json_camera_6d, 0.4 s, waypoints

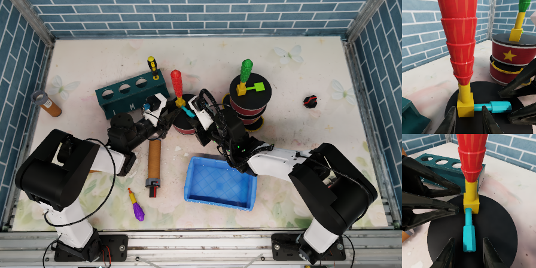R -21 -53 839, -63 -44 64, 71 -66 25, 33. L -82 -82 837, 72 -59 37, 69 67 -27, 32. Camera 845, -1 -37 -93
{"right": {"position": [-0.021, -0.053, 0.839], "rotation": [-0.308, -0.613, -0.728, 0.711, -0.656, 0.252], "gripper": 0.033}, "left": {"position": [-0.082, -0.082, 0.837], "rotation": [0.089, -0.448, -0.890, 0.687, 0.674, -0.271], "gripper": 0.032}}

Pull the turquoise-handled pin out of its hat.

{"right": {"position": [-0.024, -0.056, 0.842], "rotation": [-0.304, -0.610, -0.732, 0.711, -0.657, 0.252], "gripper": 0.032}, "left": {"position": [-0.076, -0.092, 0.844], "rotation": [0.086, -0.452, -0.888, 0.707, 0.655, -0.265], "gripper": 0.031}}
